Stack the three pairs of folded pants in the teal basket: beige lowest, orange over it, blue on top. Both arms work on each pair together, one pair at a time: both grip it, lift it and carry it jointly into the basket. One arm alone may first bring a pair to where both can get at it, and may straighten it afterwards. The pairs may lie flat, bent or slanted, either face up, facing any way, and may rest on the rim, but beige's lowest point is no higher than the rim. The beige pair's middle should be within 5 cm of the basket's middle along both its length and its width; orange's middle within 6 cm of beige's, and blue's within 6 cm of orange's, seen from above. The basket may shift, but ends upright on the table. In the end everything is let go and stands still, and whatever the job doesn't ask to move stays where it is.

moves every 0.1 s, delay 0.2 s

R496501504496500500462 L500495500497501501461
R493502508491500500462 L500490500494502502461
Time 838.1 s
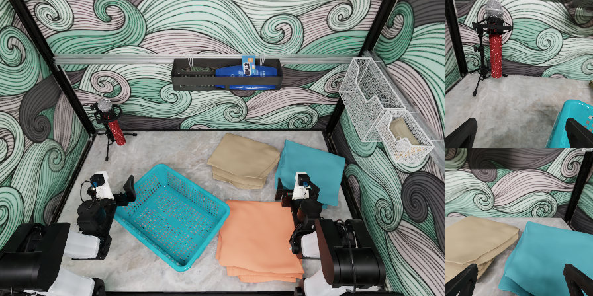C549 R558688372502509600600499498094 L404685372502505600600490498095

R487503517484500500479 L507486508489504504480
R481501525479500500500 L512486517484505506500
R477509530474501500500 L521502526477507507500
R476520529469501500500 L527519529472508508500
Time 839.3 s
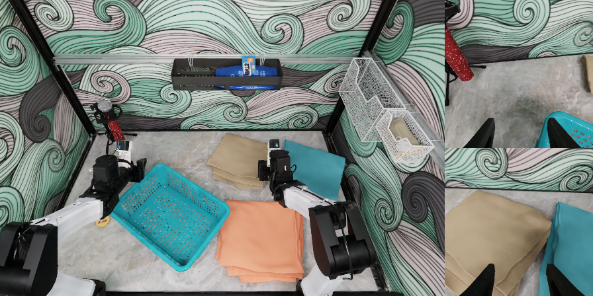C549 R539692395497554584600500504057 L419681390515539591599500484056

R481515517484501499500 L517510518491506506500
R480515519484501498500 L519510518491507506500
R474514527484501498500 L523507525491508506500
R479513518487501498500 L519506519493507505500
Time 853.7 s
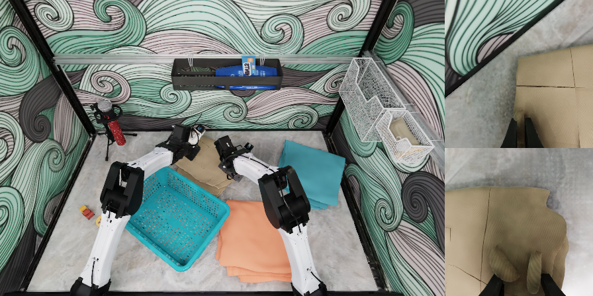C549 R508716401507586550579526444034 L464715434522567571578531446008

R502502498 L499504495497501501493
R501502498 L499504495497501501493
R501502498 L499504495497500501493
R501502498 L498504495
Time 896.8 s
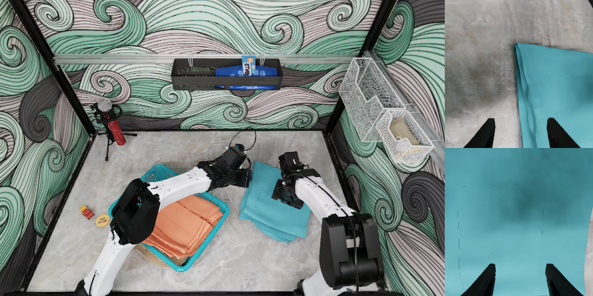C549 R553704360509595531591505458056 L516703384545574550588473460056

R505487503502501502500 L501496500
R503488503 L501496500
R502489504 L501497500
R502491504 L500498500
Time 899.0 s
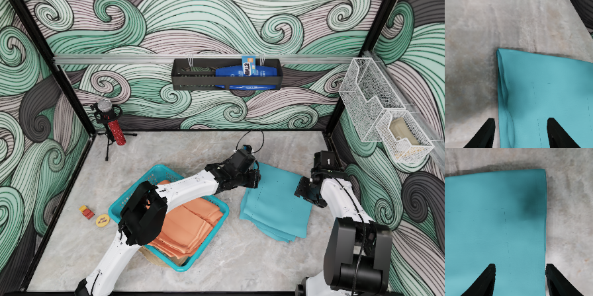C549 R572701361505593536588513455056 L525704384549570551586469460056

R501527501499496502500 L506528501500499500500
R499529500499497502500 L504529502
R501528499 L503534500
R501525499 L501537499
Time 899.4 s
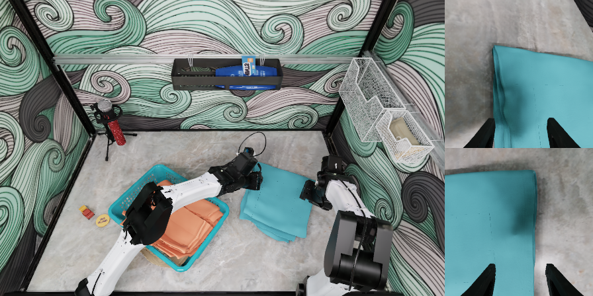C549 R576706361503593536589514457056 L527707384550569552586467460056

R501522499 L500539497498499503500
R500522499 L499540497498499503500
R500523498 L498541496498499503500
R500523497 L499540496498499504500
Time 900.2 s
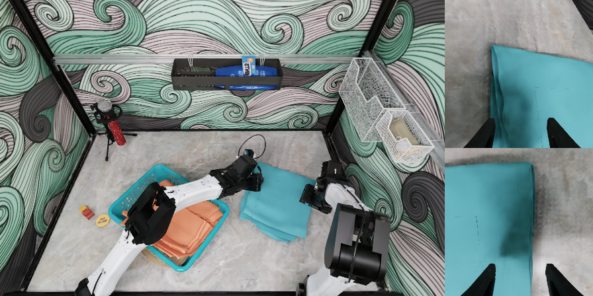C549 R578712362503593537589514458056 L528710385551567553585466461056

R497515495497499502500 L498533496498500504500
R497515495497499502500 L497530496497500504500
R498513495 L498521496498500503500
R499507497 L499506499
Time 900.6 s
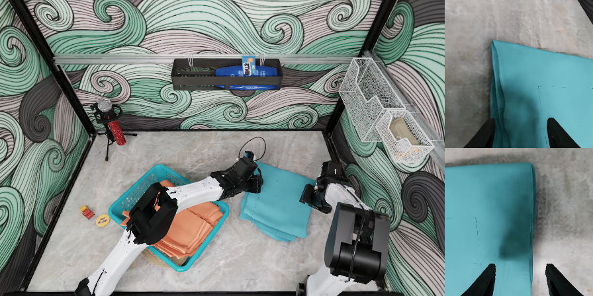C549 R578713362502593537590515458056 L528714385550569552586467461056

R500502500
L499502499
L499501499
hold
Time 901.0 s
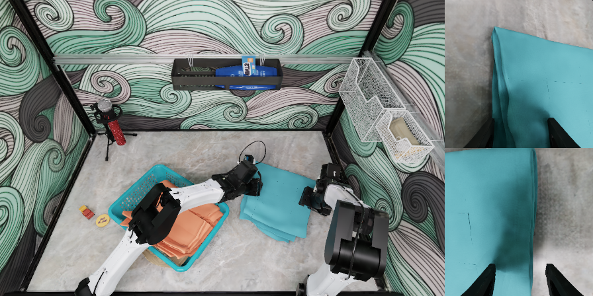C549 R577716361501594535590515458056 L528717384550569552586467461056

L499501499
L499501499
hold
hold
L499501499
L499501499
hold
L499501499
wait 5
R500500500500500500460 L499501499500500501460
R500500500500500500460 L499501499500500501460
R501501499500500499462 L496502501499499501462
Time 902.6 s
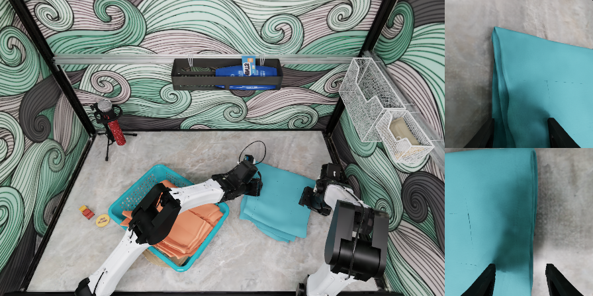C549 R577716361500593536590516459047 L529717384550569552586467461047

R501501499499500499483 L496504500498500501482
R498500500500500500492 L498504497498501501490
R499500500500500500492 L499503497498502501490
R499500500500500500492 L500503497498502501490
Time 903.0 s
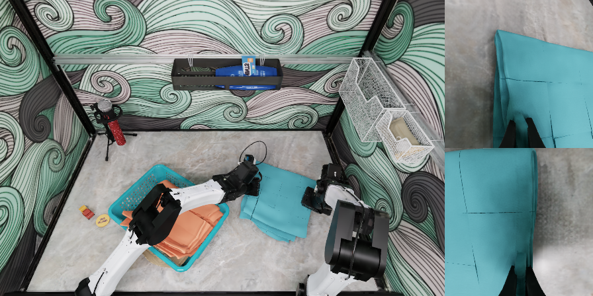C549 R578716361501594535589515458009 L529717385549568554587468462011

L500502497
L500502497
L500502497
L500502498
L500502497
L500502498
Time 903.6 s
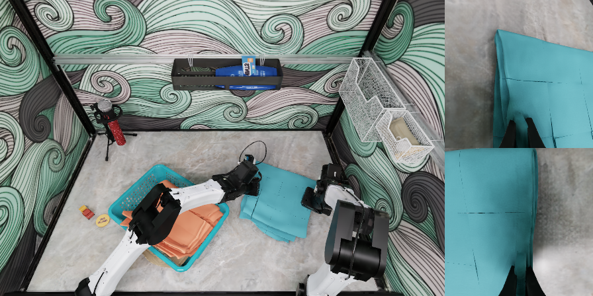C549 R578716360501594535589515458009 L528717385549569554587468462010

L500502498
L500502499
L500502499
L499502499
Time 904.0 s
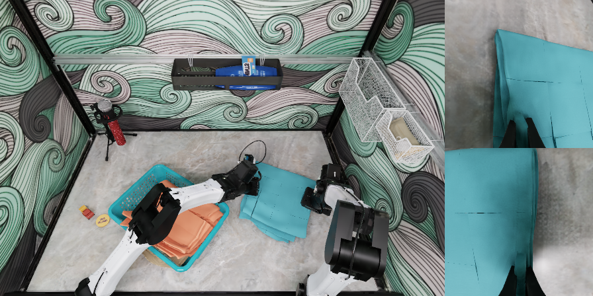C549 R577716360501594535589515458009 L528717385549569553587468462010

hold
hold
L499502500
hold
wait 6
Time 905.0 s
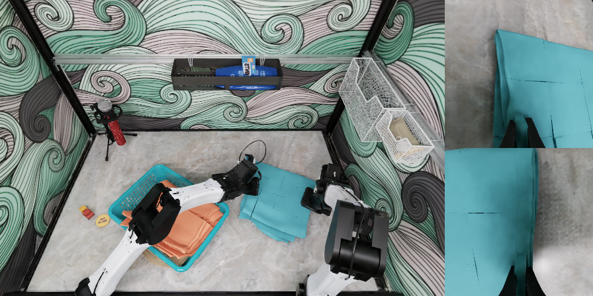C549 R577716360501594535589515458009 L528717385549569553587468462010

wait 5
R493489504501500501492 L507491496500499497491
R486479508502500502492 L515481493500499494491
R481458510503500504492 L520459491500498490491
R477437513505499507492 L526436489500497485491
R479421512507499509492 L527414489501497481491
R486439508506500508492 L527416491503498481491
R495462504505502505492 L527420494505500482491
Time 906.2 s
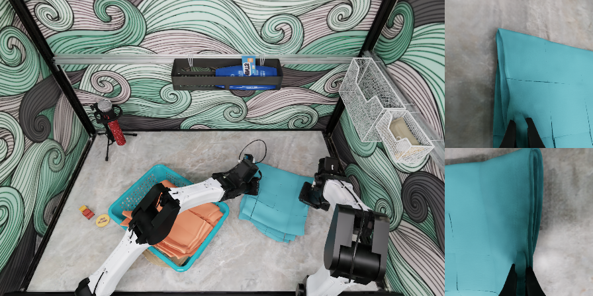C549 R573707362498594534589517458009 L528716384547572551588467465010

R500481504504502502492 L526427498506500482491
R501463506505503503492 L525411501507499480491
R502463507506502502492 L524413504508498480491
R503465509506502502492 L524412507509497480491
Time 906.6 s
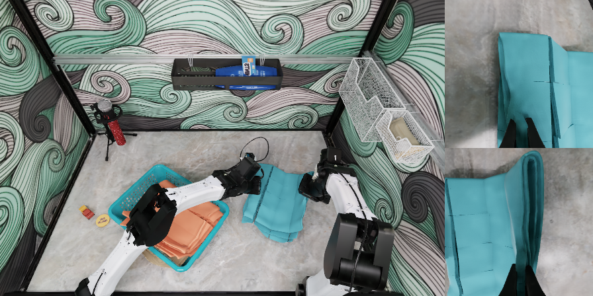C549 R570698362493593535589522459009 L529712380548573548587464466010

R504476507506502501492 L523418507510497480491
R505482506505502500492 L521427507510497482491
R503459506507503501492 L518409507509497480491
R503459507507502501492 L518410507509497481491
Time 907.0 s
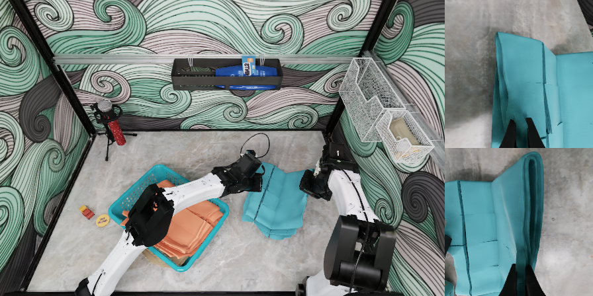C549 R569693362491593535588524459009 L530707380551573547586462466010

R503464507507502500492 L516414508510497482491
R502456503506503501492 L511408507508498482491
R502466501504503502493 L508427505506498485491
R495449500505504503492 L501416504505498485491
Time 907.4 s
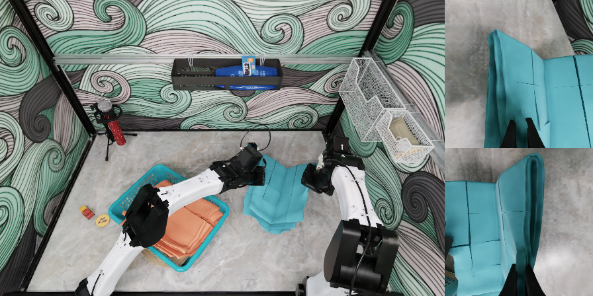C549 R568685363489592538587527460009 L532695380555568548583457465010

R496462500504504502492 L499427505505497487491
R490449497505504502492 L492413504505498486491
R493460500505503501492 L495422505506498487491
R481452497506503502492 L484416503505499487491
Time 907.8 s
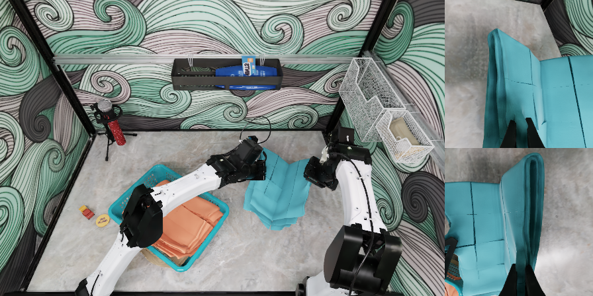C549 R567675363487591539585530458009 L532685379558566547581454464010

R486465498505503501492 L486428504505498488491
R477457494505504502493 L477422501505499488491
R466454490505505503493 L466419498505500488491
R474463491504506502492 L473429499506500489491
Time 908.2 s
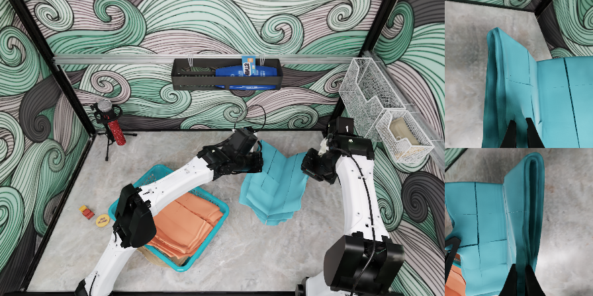C549 R561664362485590541584534458009 L528674379560565546580451465010

R468464488504507502492 L464429497506500490491
R471473487503508501492 L465439498506501490491
R466476487502508501492 L460449497505501492491
R465478487503508501493 L459452497506501492492
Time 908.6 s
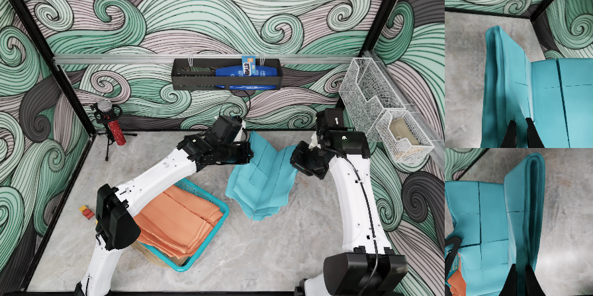C549 R549654360481588544583538459009 L518661377563564544578449463009

R481483492503509500493 L472454501507500491492
R482486492503509500493 L473455501508500491492
R479488491503509500492 L471458501508501491492
R471487489504509500493 L464461499508501492492
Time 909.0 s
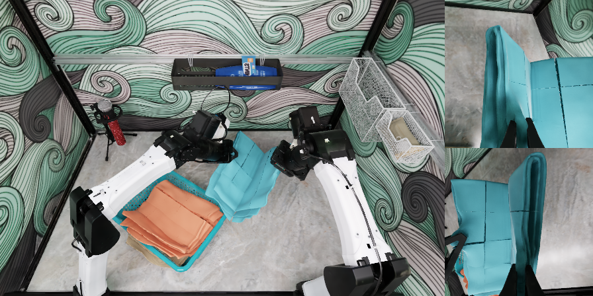C549 R536649356479587544581541458009 L505657374564566540577448463009

R480486493505508499493 L471460502509500491492
R481487494505509500493 L471458502510500491492
R478488494505509500492 L470460503510500491492
R471490493505509500493 L463464502509500492492
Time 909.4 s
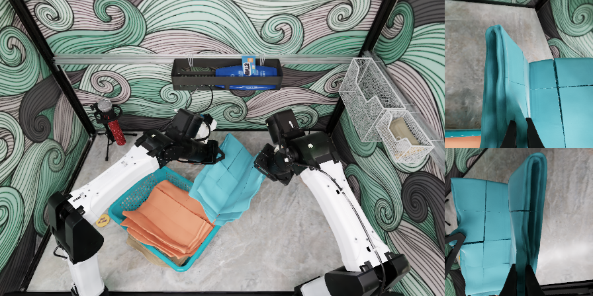C549 R524648352479587544580541456009 L495656371565567536576447462009

R480491497505509500493 L472465503510499493492
R479494499505509500493 L471464504511500493492
R475497499504509500493 L470466503511500493492
R467497498504509500493 L462470502510501494492
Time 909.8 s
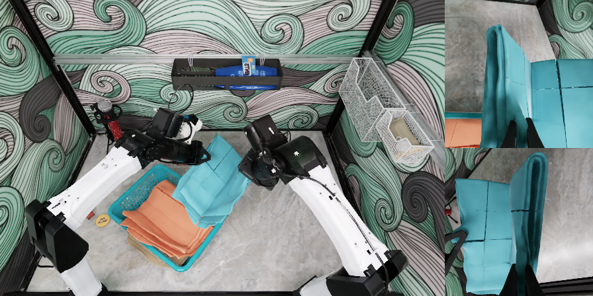C549 R514646348478586547578544455009 L484654368566567534575446461009

R476496501504508500493 L470470504510499495492
R477496501504509500493 L471468503511500495492
R474496499504509500493 L469470502511501495492
R467496497505508500493 L461474500510501496492
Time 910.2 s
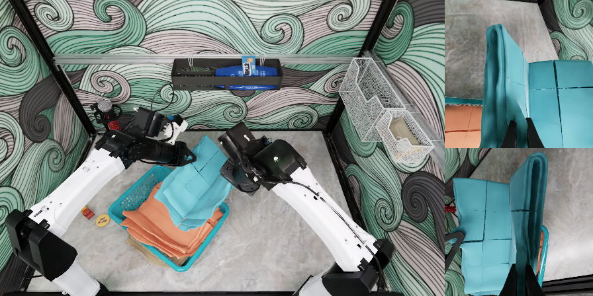C549 R502647345478585548576546454009 L473653366567567532574446460009

R478498499504508499493 L469474502510500496492
R479500499504508499493 L471475501511501497492
R475499498504508499493 L469478501511502497492
R468499497505508499493 L461481500510501498492
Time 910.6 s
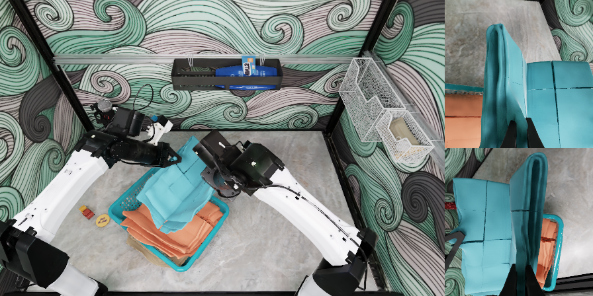C549 R491647343477584550574548453009 L462651364568567530573445458009

R478502499504507498493 L468481502510500498492
R481509498503507497493 L471485500511501498492
R480511497504507498493 L471490500511502499492
R472513497505507498493 L463496499510502499492
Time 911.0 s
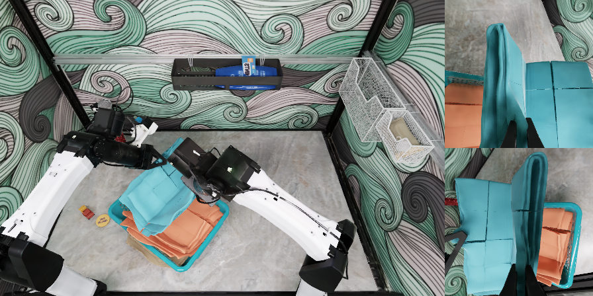C549 R479647340476582552572551452009 L451652362568567529572445457009

R479510500505506498493 L471492502510501500492
R484518504505506499493 L479501502511501500492
R489524504506506499493 L484509503512502500492
R488534503506506499493 L481519504512501501492
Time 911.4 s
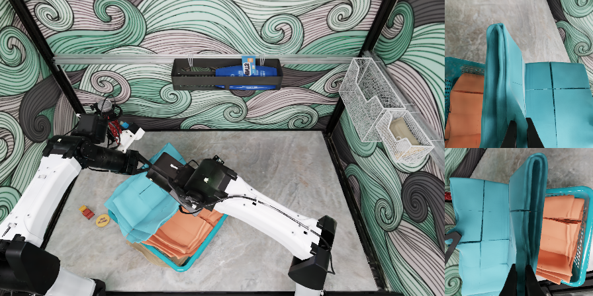C549 R470652337477582552571551451009 L441655359568568527571445456009

R496523505506506498493 L483508510512500501492
R504521508508506500493 L487509515513499501492
R512524509508506500493 L491512520514500501492
R517533506508505499493 L490521520513499501492
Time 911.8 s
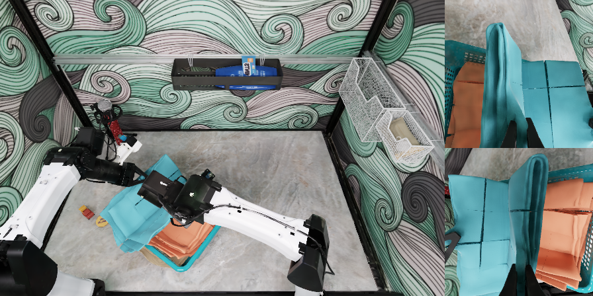C549 R464663334476583551570551450009 L437665356569568524570445455009

R515520507508505500493 L490514520512498502492
R513511509509505501493 L489510521511497502492
R512506510509506501493 L489508522511497502492
R515509508508506500493 L489510521510497502492
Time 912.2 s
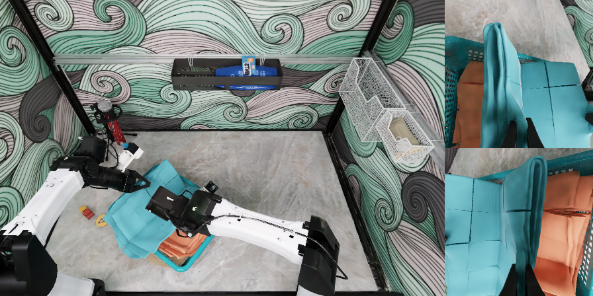C549 R466675333477583551571550450009 L436674357569568525569447451009

R515509508507505499493 L489510521509497502492
R514507507507505498493 L490507521508497502492
R513503507507505498493 L491505521508496501492
R513501507507505498493 L491503521508496501492
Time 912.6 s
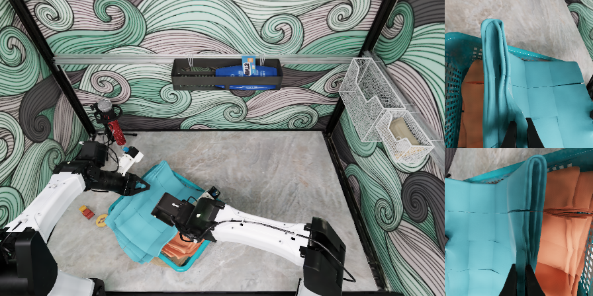C549 R467680332475582552569552450009 L434679357569568526570449450009

R514502506507505498493 L491503520508496501492
R515504506506504497493 L491502520508496502492
R515505506506504497493 L492502520508496502492
R514502506506504496493 L493500519507496501492
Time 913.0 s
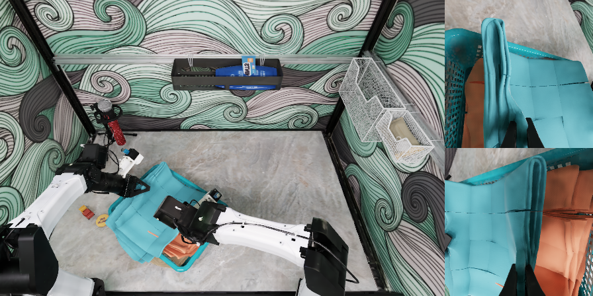C549 R468683332475581553568554450009 L433682358568568526570450449009

R512500506506504496493 L492497519507496501492
R512497507506504496493 L492495519507496501492
R512497507505504496493 L493494518508496501492
R513498506505504496493 L494494518507496501492
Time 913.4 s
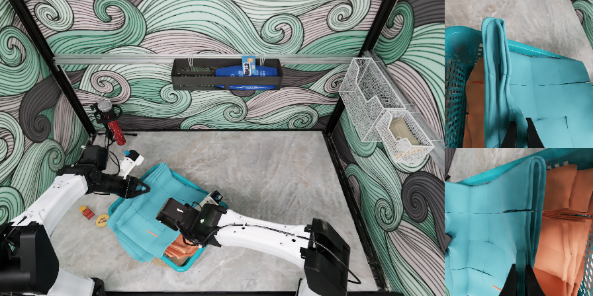C549 R468684332474580554567555450009 L433684359568568527570450449009

R513498506505504496493 L494494518507496501492
R512498505505504496493 L494494516506497501492
R510498505504503497493 L495495513505497501492
R508499503502503497493 L496496510504498501492
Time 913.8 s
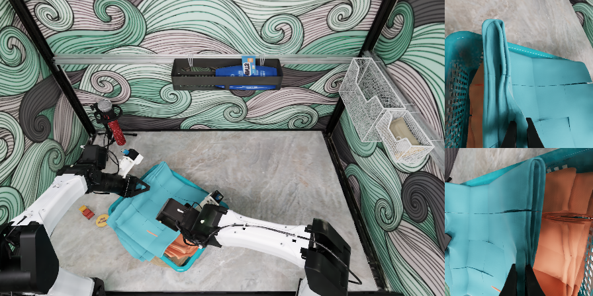C549 R469684333475580555567555451009 L432684360568567529570451449009

R507500503501502498493 L498496507503499501492
R506500502501502498493 L499496505
R505500502 L500496504
R505500502 L500496503
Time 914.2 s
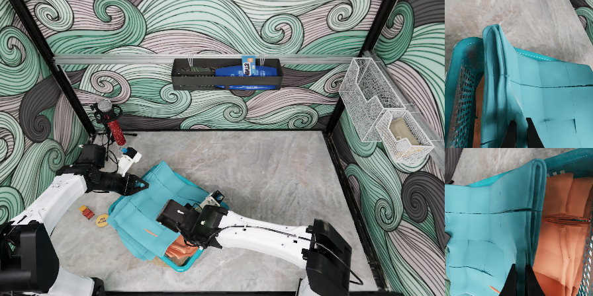C549 R470683333476579557568555451009 L431684362567567532572452449009

R504500502 L501497502
R503500502
R502500502
hold
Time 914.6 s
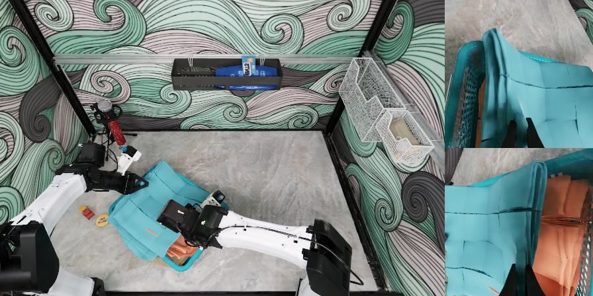C549 R471683333478579557568555451009 L431683363567567533572454448009

hold
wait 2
R500500501500500500540 L501501499499500500540
R500500501500500500540 L500501499499500500540
R498501499499499500531 L500501499499500500530
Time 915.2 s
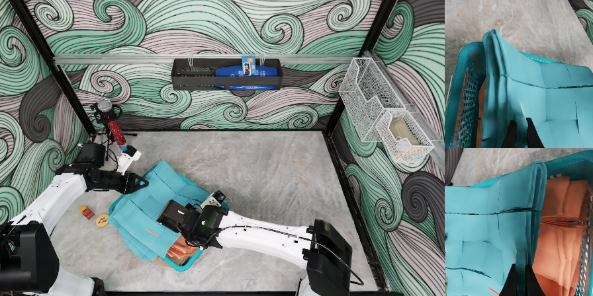C549 R471683333479578558568555451014 L431683363567567533572454448014

R491503491496496502505
R490504489496495502500 L500502498
R491504491496495502500 L500502499
R491504491496496502500 L500502499
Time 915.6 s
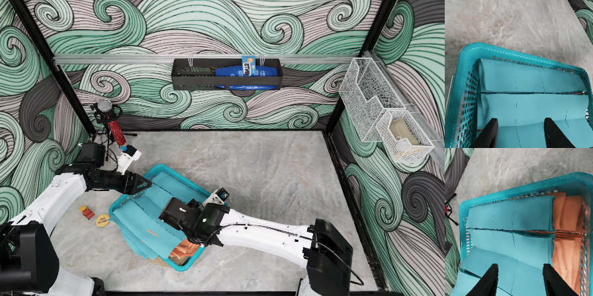C549 R474682336483577562567555450050 L431682364567567534572454448049

R492503493497496502500
R494494495498497501500 L500493499
R496486498 L500485499
R500468498 L498468502
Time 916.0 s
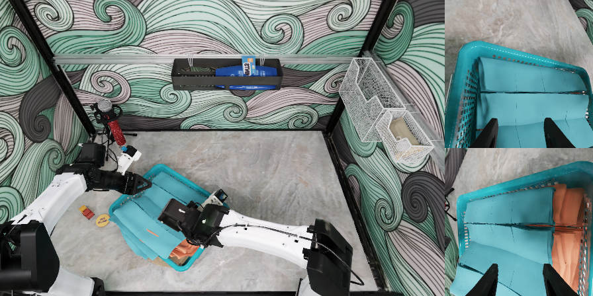C549 R472683334480578559567555450050 L431683363567567533572453449049

R503451497 L495455502
R512442492 L488448506
R522442486 L481451507
R522461488 L485474501495500499500
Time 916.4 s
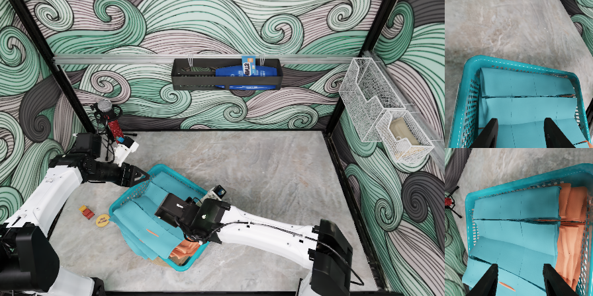C549 R471674334478578558567556450050 L430671366566566535572456447049

R517481493499501496500 L494494493494501499500
R511497498499502496500 L502506487493502499500
R506502500499502496500 L503505491496502499500
R503500501 L502504494498502499500
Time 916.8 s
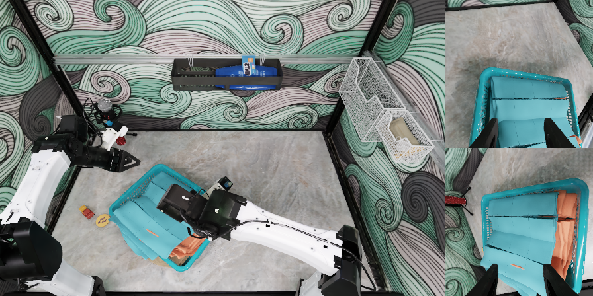C549 R475662330476578558567557452050 L426661369565567536573456448049

R501500502 L501502496
R500499503 L502502497
R499500503 L501502498
R499500502 L501502499
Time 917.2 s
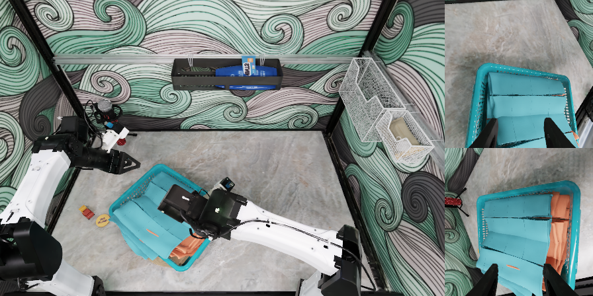C549 R476662330478579558568555451050 L426661368566567534573455448049

R500500502 L501502499
R500499502 L500502499
R501499502
hold
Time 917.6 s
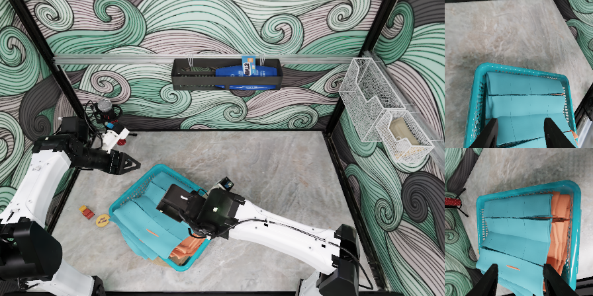C549 R476662330479579557568554450050 L426661367567567533572454448049

hold
hold
hold
hold
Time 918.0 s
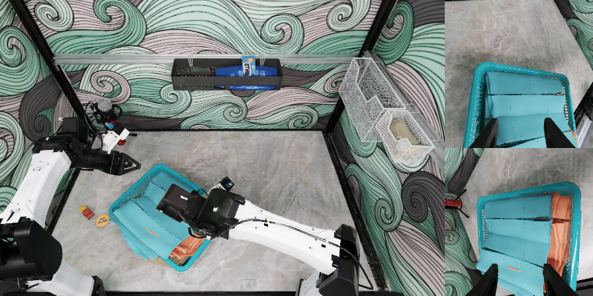C549 R476662330479579558567554450050 L426662367567567533572454448049

hold
hold
hold
hold
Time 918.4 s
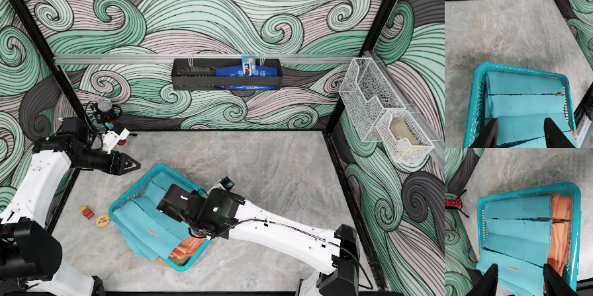C549 R476662330479579558567554450050 L426662367567567533572454448049

hold
hold
hold
hold
